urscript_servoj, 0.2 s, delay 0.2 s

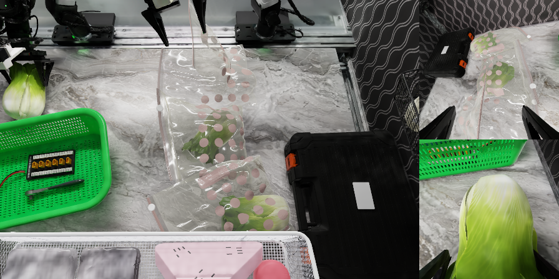R joints -54 58 12 -7 -40 -40, 213 -415 51, 78 0 -62, 0 -100 -1, 92. L joints -69 100 99 -88 -55 -68, 247 61 276, 77 29 -57, 15 -95 -29, 83. Camera 677 113 716, -38 0 -92, 1 100 0
servoj([-0.9433, 1.0190, 0.2086, -0.1299, -0.6932, -0.7007]) # right
rq_move(3) # right
servoj([-1.2088, 1.7419, 1.7285, -1.5275, -0.9670, -1.1806]) # left
rq_move(28) # left

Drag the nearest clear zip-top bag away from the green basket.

servoj([-0.9808, 0.8626, 0.3523, -0.5230, -0.6855, -0.7277]) # right
rq_move(0) # right
servoj([-1.1244, 1.7487, 1.6221, -1.5185, -0.9211, -1.0724]) # left
rq_move(76) # left
